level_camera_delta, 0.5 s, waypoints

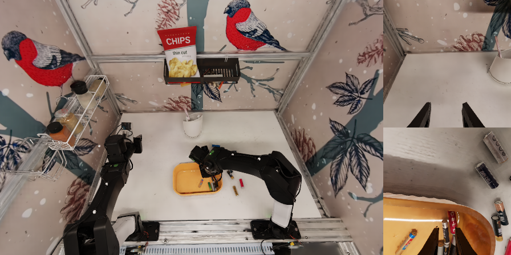R 91 807 368, 9 96 28, 96 -16 22, 19. L -274 644 472, 5 39 92, 100 -1 -5, 37. Camera 858, -1 77 63, 100 1 0

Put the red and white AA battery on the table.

R509525504496495497501 L500500500500500500500
